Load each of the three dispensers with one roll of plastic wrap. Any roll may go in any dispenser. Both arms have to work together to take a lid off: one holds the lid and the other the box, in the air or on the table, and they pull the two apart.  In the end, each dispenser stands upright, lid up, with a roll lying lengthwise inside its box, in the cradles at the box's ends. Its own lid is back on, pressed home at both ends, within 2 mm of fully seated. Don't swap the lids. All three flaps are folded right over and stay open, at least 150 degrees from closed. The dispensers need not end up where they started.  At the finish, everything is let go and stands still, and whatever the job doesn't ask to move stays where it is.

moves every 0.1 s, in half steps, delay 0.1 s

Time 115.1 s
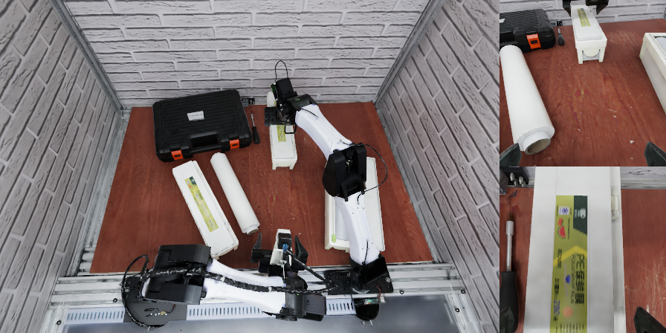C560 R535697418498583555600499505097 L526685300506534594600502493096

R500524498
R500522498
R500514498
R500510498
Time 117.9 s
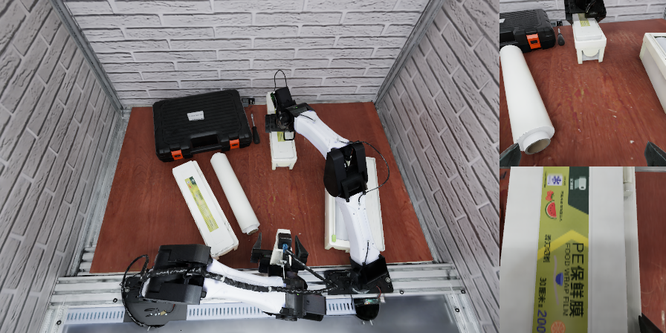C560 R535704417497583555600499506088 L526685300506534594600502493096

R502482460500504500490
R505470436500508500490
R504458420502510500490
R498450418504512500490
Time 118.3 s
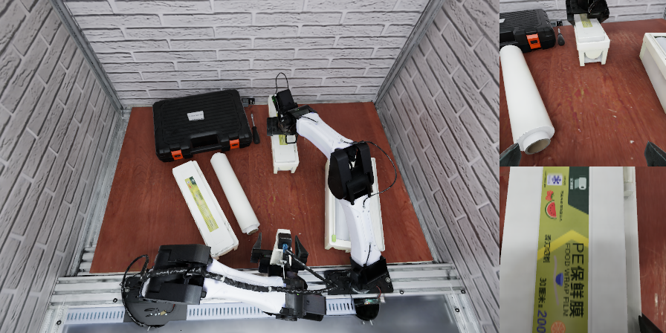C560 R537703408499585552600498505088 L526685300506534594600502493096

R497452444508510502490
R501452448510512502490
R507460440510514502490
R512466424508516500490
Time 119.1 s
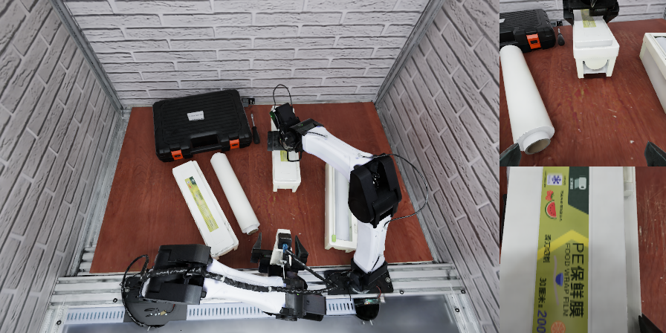C560 R537695385501585553600499499088 L526685300506534594600502493096

R509496442508516500490
R507492444510516500490
R509492442512518501490
R512496426510518500490
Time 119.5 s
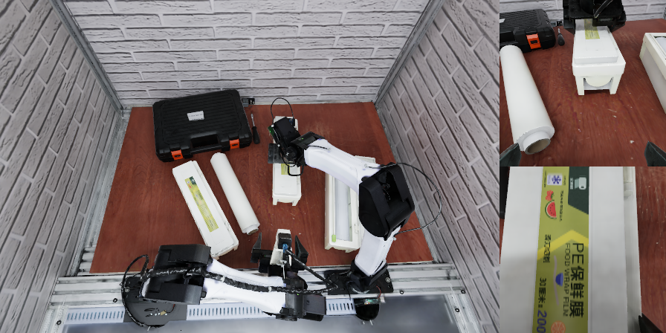C560 R538696374504585552600498495088 L526685300506534594600502493096

R511496442510516500490
R511498444510516500490
R515502439510518498490
R516510423508518498490
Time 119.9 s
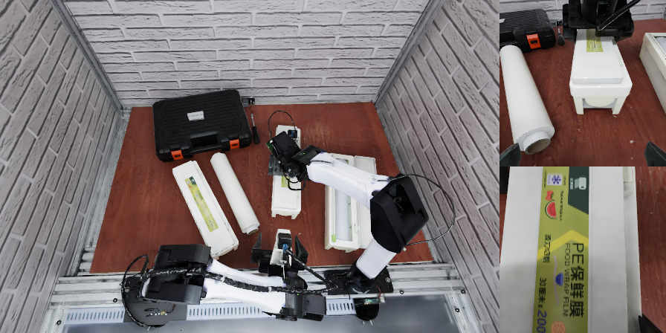C560 R538697362505585553600499492088 L526685300506534594600502493096

R513504445508516498490
R514506457508516498490
R520510465508516496490
R521518471506512494490 L510514502500506500500
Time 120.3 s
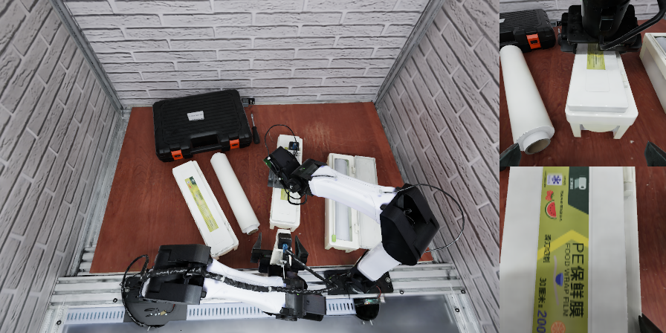C560 R538699353506584553599500488088 L526685300506534594600502493096

R515518485506510494490 L520528503500510500500
R512522501508510496490 L528554505500514498500
R510528506508508496490 L536566508498516494500
R510532504508506496490 L536558506498514492500
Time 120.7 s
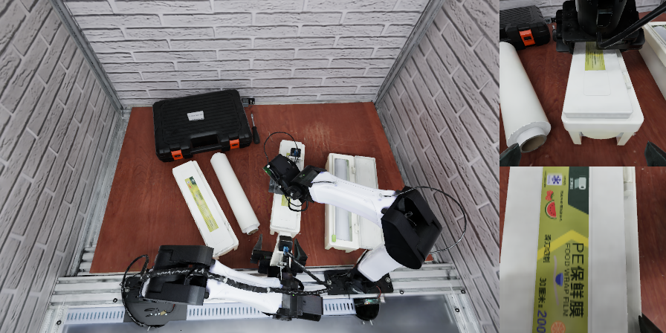C560 R539701350507584553599500486088 L527694299510535593599506487096

R510526504506506494490 L534552508498510490500
R510520504506506494490 L530548507498506490500
R508516506506506494490 L520552509498502492500
R510516504504506492490 L514548509
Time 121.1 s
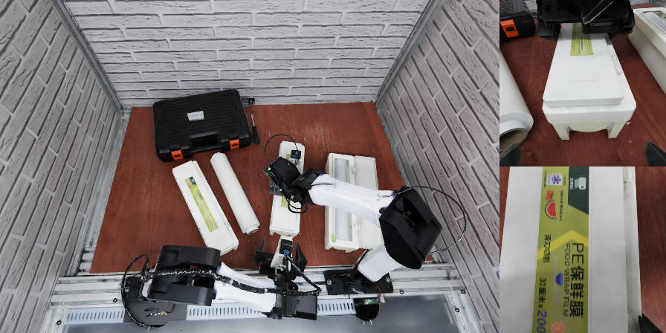C560 R539703350506584554599502486088 L529702300515535593598504482096

R512518503504506492490 L512534509498500494500
R512518503502506492490 L510526508498500494500
R512518503502506490490 L508524508
R512516501502504492490 L506526508
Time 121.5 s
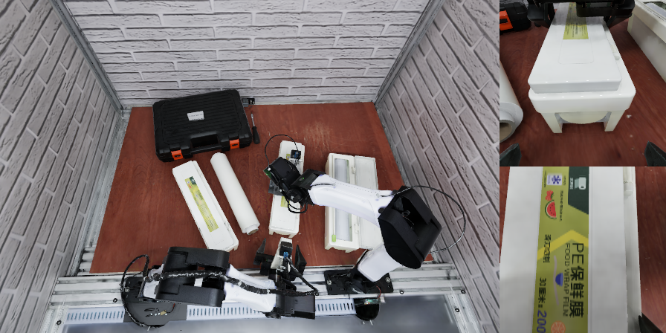C560 R539704351507583555599501485088 L530706300516535592598503482096

R508510498502504494490 L504526508
R508510498 L502522508
R508510498500502496514 L502514508
R506510498498502496510 L502510506
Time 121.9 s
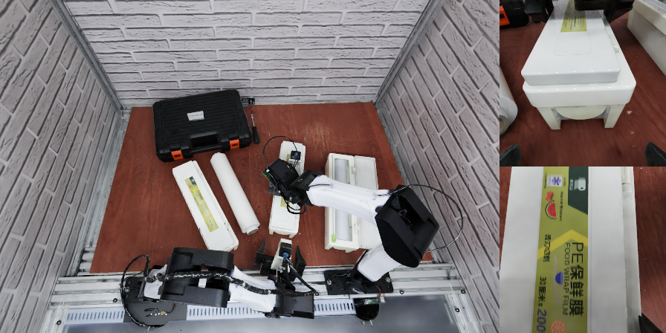C560 R540704351510582557599499484092 L530709300517534592598502482096

R506510496498500498509 L502508506
R502504496 L502508506
R498498496 L502508506
R498496498 L502508506
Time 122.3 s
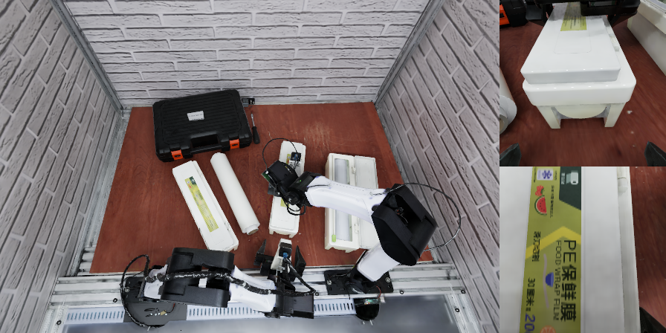C560 R540706351512582557599498483096 L531709300517534592598502482096

R498496496482498505500 L502506506
R496494496466498508500 L500504504
R494492496453498510500
R494496492447496509500
